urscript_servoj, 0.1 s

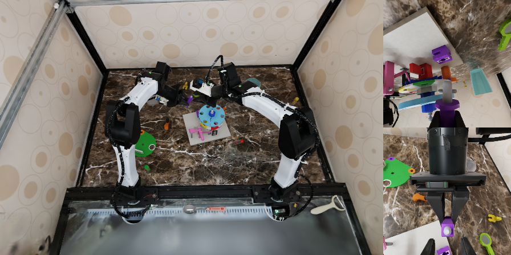R joints 30 106 84 -19 -35 -42, 386 29 203, 24 81 -54, 97 -15 21, 30. L joints -15 119 96 -50 41 -99, 408 74 133, 4 -69 -72, 97 -16 21, 14. Camera -150 43 923, 47 1 -88, -2 -100 -2
servoj([0.5305, 1.8585, 1.4646, -0.3336, -0.6171, -0.7295]) # right
rq_move(174) # right
servoj([-0.2597, 2.0707, 1.6818, -0.8780, 0.7078, -1.7217]) # left
rq_move(218) # left

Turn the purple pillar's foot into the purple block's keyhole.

servoj([0.5501, 1.8872, 1.4834, -0.3134, -0.5830, -0.7043]) # right
rq_move(172) # right
servoj([-0.2602, 2.0813, 1.6893, -0.8830, 0.7044, -1.7208]) # left
rq_move(255) # left
